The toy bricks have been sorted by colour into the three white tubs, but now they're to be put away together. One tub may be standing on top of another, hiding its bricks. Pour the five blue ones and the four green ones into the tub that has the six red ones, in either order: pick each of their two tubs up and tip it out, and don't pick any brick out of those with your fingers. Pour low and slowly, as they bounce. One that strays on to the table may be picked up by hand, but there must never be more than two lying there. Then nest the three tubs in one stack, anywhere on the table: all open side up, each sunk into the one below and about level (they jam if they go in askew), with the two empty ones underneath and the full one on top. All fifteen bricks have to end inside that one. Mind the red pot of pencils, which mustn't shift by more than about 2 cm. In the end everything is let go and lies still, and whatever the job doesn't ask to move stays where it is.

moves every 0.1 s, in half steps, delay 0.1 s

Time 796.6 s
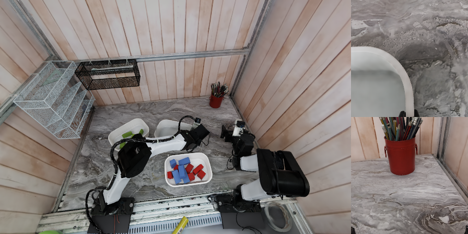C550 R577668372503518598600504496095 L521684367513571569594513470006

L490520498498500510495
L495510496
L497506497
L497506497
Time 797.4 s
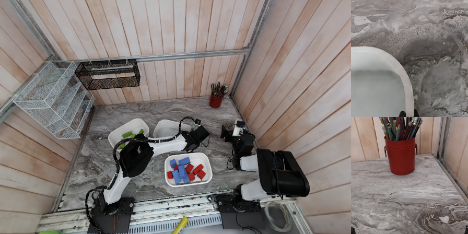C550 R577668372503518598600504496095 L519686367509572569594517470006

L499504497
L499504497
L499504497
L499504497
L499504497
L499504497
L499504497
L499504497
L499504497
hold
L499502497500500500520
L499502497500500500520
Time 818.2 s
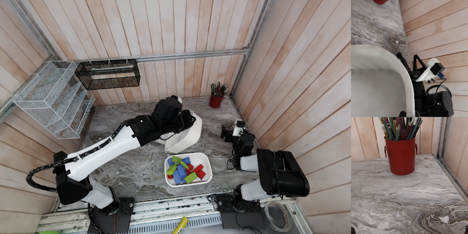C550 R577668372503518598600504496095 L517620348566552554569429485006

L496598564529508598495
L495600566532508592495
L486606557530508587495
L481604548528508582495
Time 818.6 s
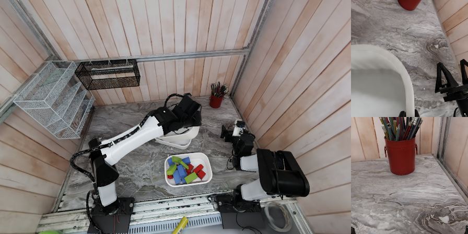C550 R577668372503518598600504496095 L521635360544568559590464476006

L481592540524508569495
L483578534521506557495
L485560524517504540495
L491550516514502528495
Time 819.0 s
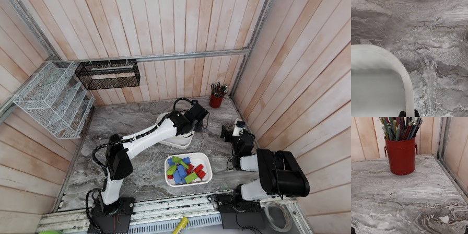C550 R577668372503518598600504496095 L521652366526574562595492470006

L487542505509502524495
L485540500506500522495
L484530497504500521495
L484522497505500519495
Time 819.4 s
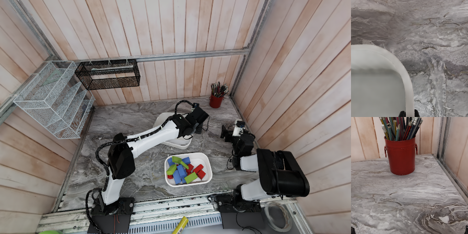C550 R577668372503518598600504496095 L521657367523574564595497469006

L486516498505500518495
L486514498505500518495
L486512498505500518495
L484512497505500518495
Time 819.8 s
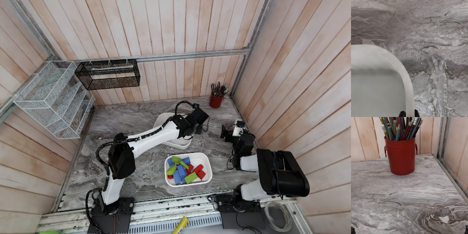C550 R577668372503518598600504496095 L521658367523573564595497469006

L486512496504500517495
L489514495501500513495
L491512496498500510495
L492504499
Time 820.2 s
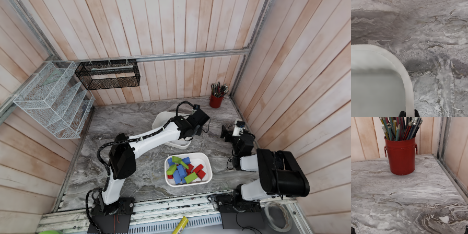C550 R577668372503518598600504496095 L520659367519573565595504469006

L496498498
L500492500
L501490503
L503490503
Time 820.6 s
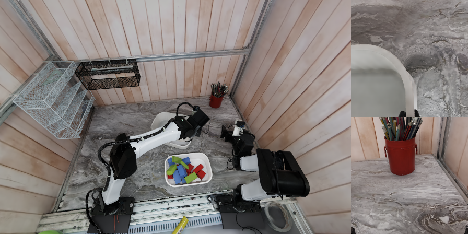C550 R577668372503518598600504496095 L519661366516575564595506469006

L503490503
L504490502
L504492502
L502494501
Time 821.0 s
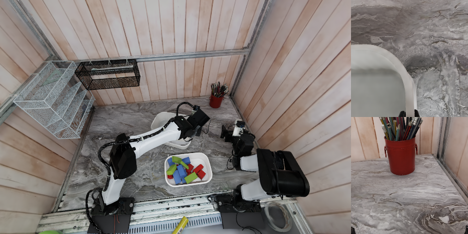C550 R577668372503518598600504496095 L519660367516574565595506469006

hold
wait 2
L506510502500500496495
L509520504501500494495
L509530504501500494495
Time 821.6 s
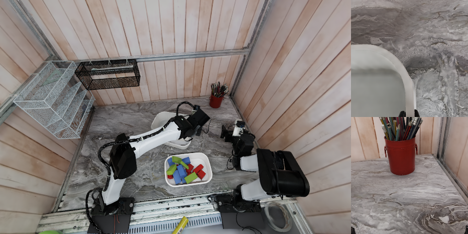C550 R577668372503518598600504496095 L519659367517574565595505469006

L508544501
L500546500
L495544502
L487542505500500500495
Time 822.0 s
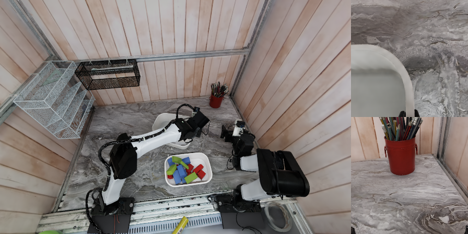C550 R577668372503518598600504496095 L519664367518574565595505469006

L480536506501500503495
L483532508504500506495
L486530507506498511495
L495532507508498512495
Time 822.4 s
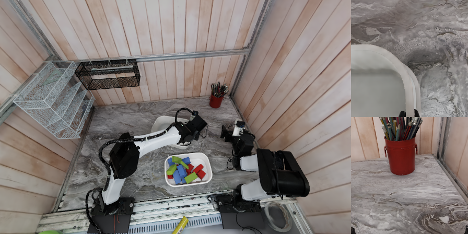C550 R577668372503518598600504496095 L517670367516575565595507469006

L500544504508498517495
L506558502505500518495
L512562498504502517495
L510546498504502511495
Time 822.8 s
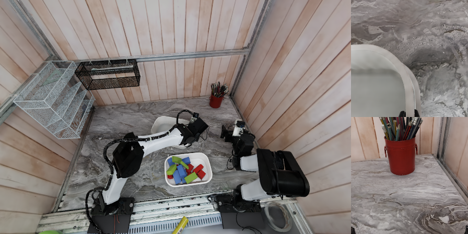C550 R577668372503518598600504496095 L517676368511574566594513470006

L506530501504500506495
L503514503
L501514503
L501514503
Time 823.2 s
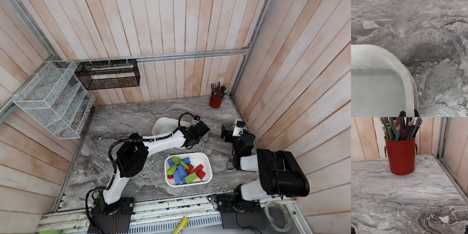C550 R577668372503518598600504496095 L518680367509574566594516469006

L502514501
L500514500
L500512500
L500512500
L500510500
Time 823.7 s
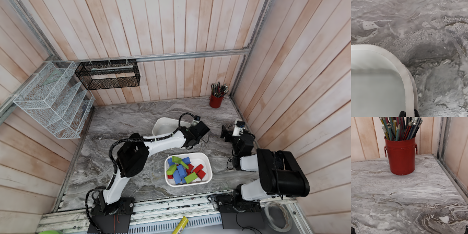C550 R577668372503518598600504496095 L518680368509574567594516470006

L499508497
L499506497
L497506497
L497504497
L497504497
L497504497
L497504497
L497504497
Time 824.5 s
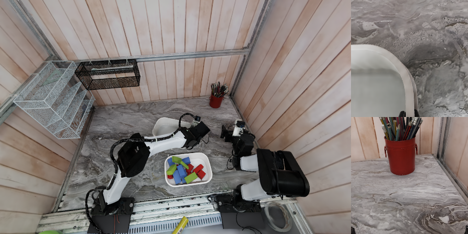C550 R577668372503518598600504496095 L519681368508573568594517470006

L497504497
L497504497
L496502498
L496502498
L499502497
L499502497
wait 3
L499502497499500502520
L498502499499500502520
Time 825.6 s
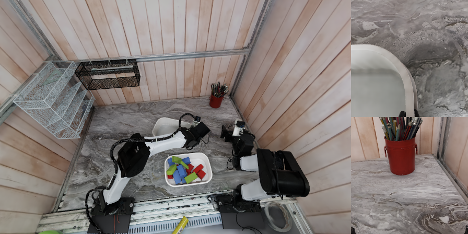C550 R577668372503518598600504496095 L518681368508573568594517470008

L500502500500500500515
L504498502
L506496502
L506496502
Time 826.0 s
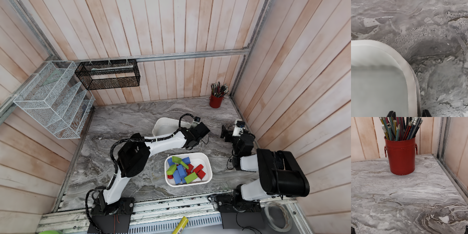C550 R577668372503518598600504496095 L518682367507574567593519470024

L506496502
L506496502
L506496502
L504496502
L504496502
hold
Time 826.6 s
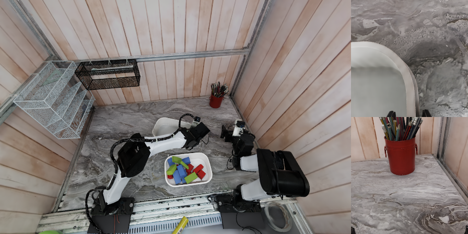C550 R577668372503518598600504496095 L518682367508573568594518470024

hold
hold
R497514492488500502492 L496484494496500505500
R496530483475500502492 L491470490494500508500
R487534466463498504486 L500444491496500505500
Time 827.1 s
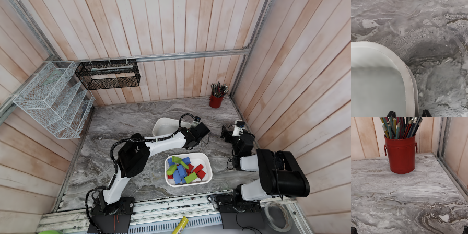C550 R577669371503520598600504496090 L518681367507574567593519470024

R479534454459498504490 L509422493
R468532438452496505486 L494422493499502497500
R464536428446496505491 L475430493498502495500
R462536416441496505486 L427442483493502497500
